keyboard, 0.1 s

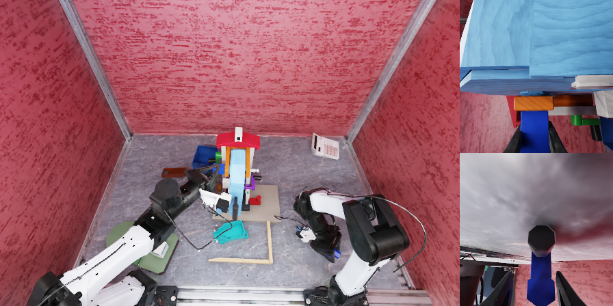R 370 852 259, 50 75 -43, 62 3 78, 45. L -37 586 426, 68 0 73, -1 100 1, 24. Camera 898, 0 76 65, 100 -1 0

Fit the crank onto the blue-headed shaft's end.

L> x24
